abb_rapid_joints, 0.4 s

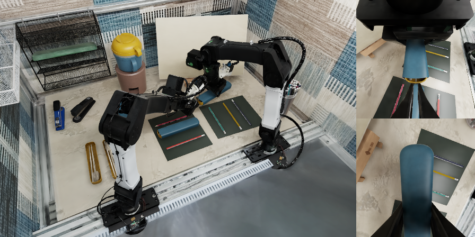R joints 30 100 86 -79 17 104, 290 -198 131, 7 -28 -96, -96 -27 0, 45. L joints -49 97 60 -1 21 17, 259 -87 124, 20 -78 -59, -97 -24 0, 8. Camera -382 294 851, 61 -28 -74, -42 -91 0
T_ROB_R: MoveAbsJ [29.8,100.0,85.8,-79.2,16.9,104.2], vmax, fine, tool0;
T_ROB_R: g_MoveTo 44.9;
T_ROB_L: MoveAbsJ [-48.8,97.3,59.8,-1.1,20.9,17.1], vmax, fine, tool0;
T_ROB_L: g_MoveTo 8.1;

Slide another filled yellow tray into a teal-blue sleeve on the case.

T_ROB_R: MoveAbsJ [29.8,99.9,85.6,-79.2,17.3,104.3], vmax, fine, tool0;
T_ROB_R: g_MoveTo 0.0;
T_ROB_L: MoveAbsJ [-49.4,98.6,61.1,-1.1,19.6,15.8], vmax, fine, tool0;
T_ROB_L: g_MoveTo 7.6;
